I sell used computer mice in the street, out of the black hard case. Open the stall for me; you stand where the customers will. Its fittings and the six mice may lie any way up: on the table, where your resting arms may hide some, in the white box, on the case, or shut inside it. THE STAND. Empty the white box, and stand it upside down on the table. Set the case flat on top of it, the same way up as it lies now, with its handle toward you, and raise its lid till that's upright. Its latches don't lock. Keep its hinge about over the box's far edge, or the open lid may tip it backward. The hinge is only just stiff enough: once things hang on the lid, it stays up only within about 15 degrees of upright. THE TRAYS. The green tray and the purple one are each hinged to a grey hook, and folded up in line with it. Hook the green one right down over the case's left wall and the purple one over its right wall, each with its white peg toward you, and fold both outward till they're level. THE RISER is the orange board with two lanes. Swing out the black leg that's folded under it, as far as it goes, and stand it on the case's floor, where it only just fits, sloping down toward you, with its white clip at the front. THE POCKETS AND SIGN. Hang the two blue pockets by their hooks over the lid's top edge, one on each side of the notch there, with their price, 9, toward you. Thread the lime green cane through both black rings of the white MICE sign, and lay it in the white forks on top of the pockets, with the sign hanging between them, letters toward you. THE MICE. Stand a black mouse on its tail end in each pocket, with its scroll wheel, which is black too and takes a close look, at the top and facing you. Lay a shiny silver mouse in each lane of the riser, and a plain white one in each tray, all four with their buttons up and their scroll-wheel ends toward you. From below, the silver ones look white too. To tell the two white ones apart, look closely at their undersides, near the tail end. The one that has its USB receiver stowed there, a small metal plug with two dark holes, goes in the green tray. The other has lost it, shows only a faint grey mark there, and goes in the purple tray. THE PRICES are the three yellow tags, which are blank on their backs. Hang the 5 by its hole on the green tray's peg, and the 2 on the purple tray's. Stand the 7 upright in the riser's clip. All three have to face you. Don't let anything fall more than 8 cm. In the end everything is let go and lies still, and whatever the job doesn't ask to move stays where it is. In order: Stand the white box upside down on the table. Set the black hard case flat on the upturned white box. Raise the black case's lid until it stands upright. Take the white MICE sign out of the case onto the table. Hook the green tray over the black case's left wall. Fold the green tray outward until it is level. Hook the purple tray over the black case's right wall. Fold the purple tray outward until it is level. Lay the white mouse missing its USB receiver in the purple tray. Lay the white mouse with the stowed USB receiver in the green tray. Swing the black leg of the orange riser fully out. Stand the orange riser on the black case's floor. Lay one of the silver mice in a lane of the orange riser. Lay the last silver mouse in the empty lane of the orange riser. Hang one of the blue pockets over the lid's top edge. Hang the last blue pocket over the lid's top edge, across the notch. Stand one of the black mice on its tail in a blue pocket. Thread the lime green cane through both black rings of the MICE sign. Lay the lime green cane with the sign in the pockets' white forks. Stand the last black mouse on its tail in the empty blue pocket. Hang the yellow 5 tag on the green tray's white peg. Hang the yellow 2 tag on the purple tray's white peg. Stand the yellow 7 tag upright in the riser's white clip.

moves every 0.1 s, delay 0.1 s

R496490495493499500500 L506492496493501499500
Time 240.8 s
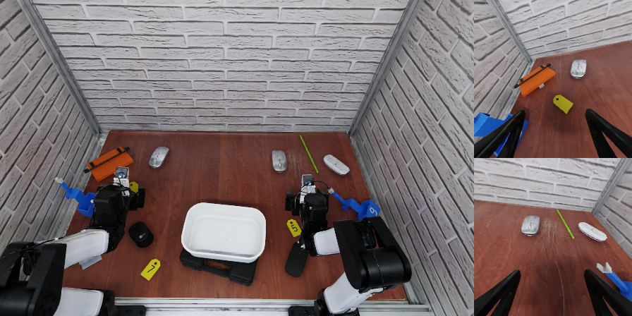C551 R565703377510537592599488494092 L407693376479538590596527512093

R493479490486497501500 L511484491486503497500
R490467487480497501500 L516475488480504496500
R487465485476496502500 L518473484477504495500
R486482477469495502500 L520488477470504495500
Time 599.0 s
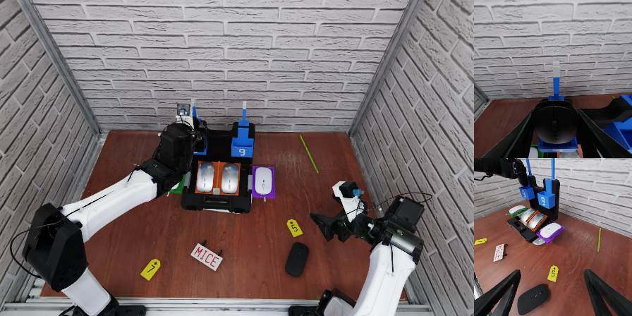C551 R563662340443540572579501561092 L468645400504519598600502495060

L502524503496500499490
L501526503496500500490
L501526503497500500490
L501526503497500500490
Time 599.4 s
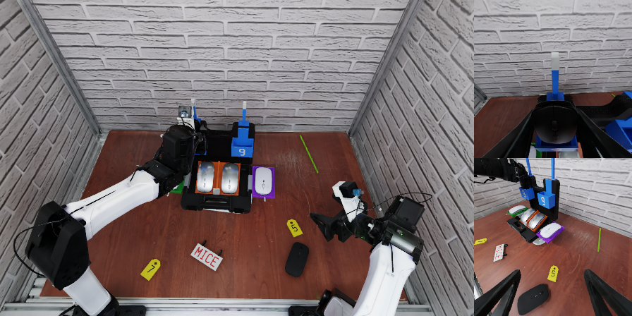C551 R563662340443540572579501561092 L468648401504522598600502495060

L501525503
L501523503
L501522503
L502521503
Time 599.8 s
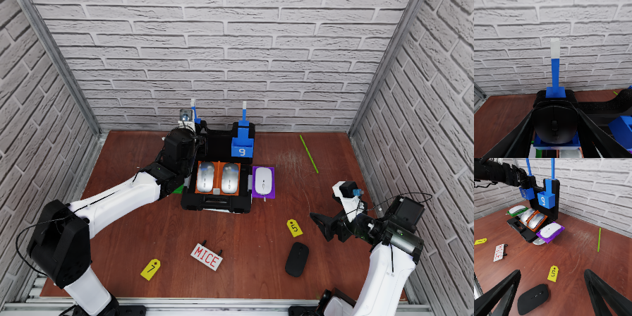C551 R563662340443540572579501561092 L468652401504523597600503495060

L502518502
L501515502
L501514502
L501513502
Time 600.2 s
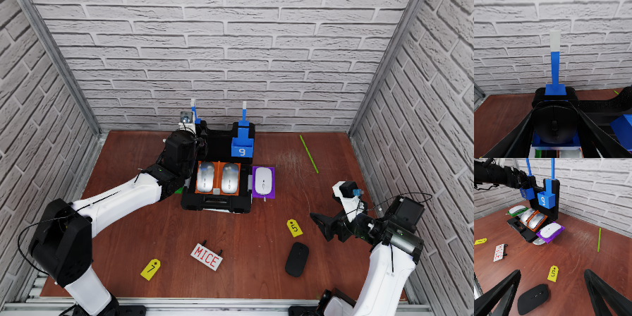C551 R563662340443540572579501561092 L468653401504523597600502495060

L501514502
L501513501
L500509501
L500502500
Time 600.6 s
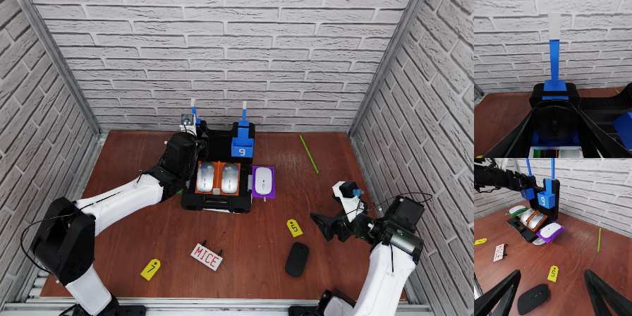C551 R563662340443540572579501561092 L469656401504524597600502495060

hold
hold
L500501500499500500514
L500501500499500500514
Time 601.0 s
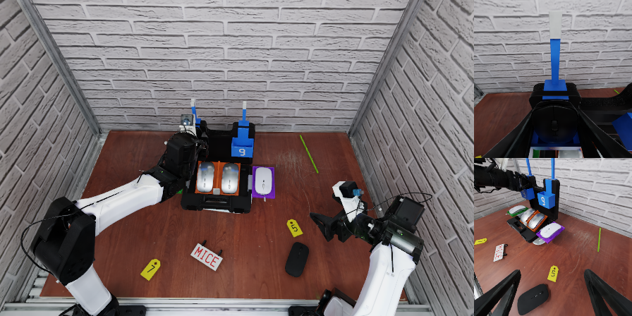C551 R563662340443540572579501561092 L469656401504523597600501495061

L500501500499500501511
hold
hold
hold
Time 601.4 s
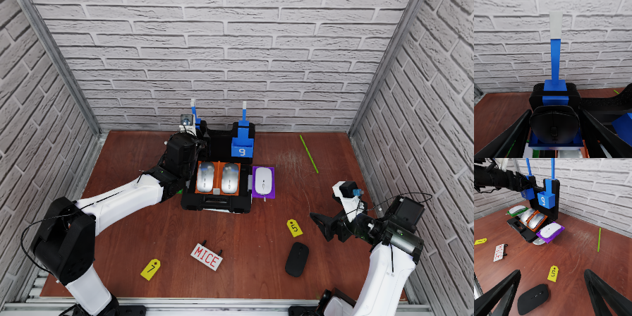C551 R563662340443540572579501561092 L469656401504523597600501495072

R504508512497502499460 L500500494
R509515525494505498460 L499498488
R513523535492507497460 L499497482
R519528541490510496476 L498496472498501502500
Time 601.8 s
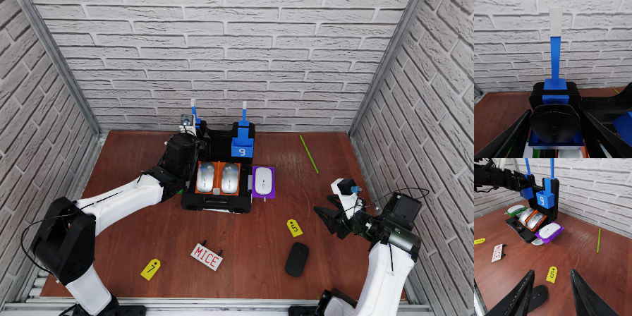C551 R562663343444542571579501561048 L468657401504525597600502495072

R522529543490512495485 L498491464499503503500
R523527544491512494500 L499489459499505504500
R522524544493512493500 L499494464498507507500
R523523545494512493500 L500502471497509510500
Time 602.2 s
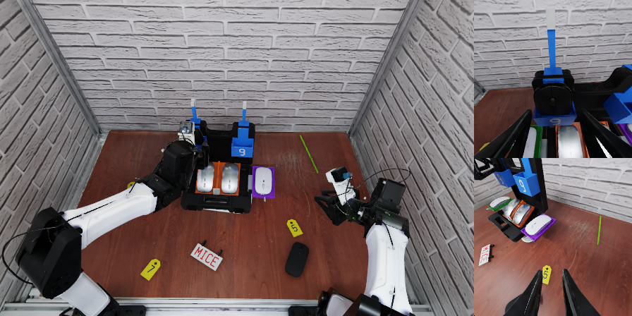C551 R566673354449552568583508556029 L468657392507527596600504492072

R523519546495511492500 L502508476496511512500
R524515547496511491500 L505513476496513513500
R524514548496511491500 L506512476496515513500
R523515547495511492500 L507509475496515513500
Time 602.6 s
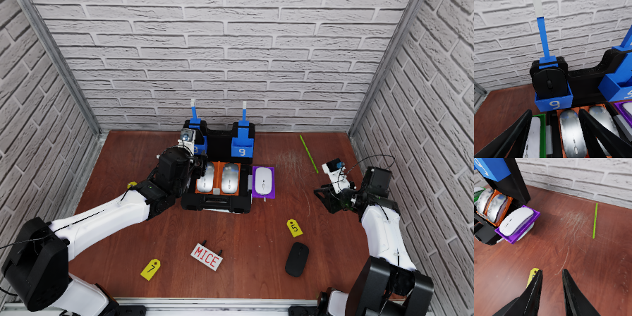C551 R570682366457562566587510548029 L468660386512532594598512483072

R522517546495511492500 L507507475497516512487
R521518545494511492500 L507507475497516512487
R521519544494510492500 L507509475496516513492
R521519545494510493500 L507510475496516513500
